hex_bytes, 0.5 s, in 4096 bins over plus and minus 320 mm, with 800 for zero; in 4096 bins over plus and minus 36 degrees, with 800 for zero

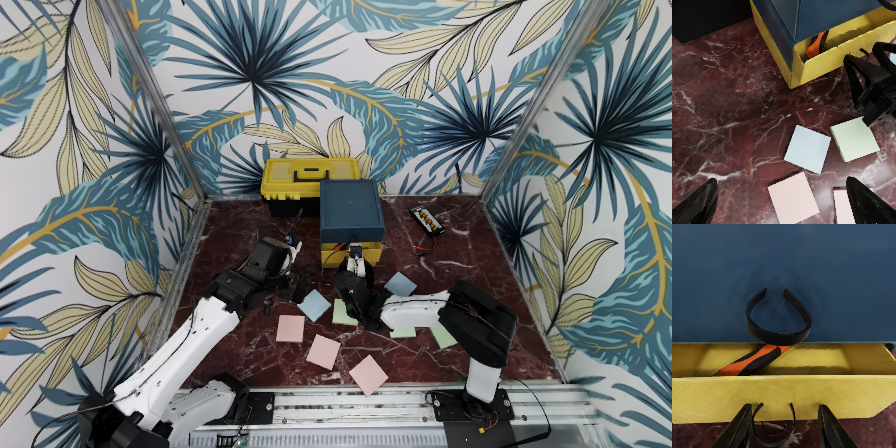R 72 764 466, 1 29 96, 100 -4 0, 48. L -104 683 367, 24 79 56, 92 0 -40, 93. Camera 882, 2 78 62, 100 -2 0

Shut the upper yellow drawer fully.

8227FD88280D7FA80C7D57F87FE8098017F67F500D
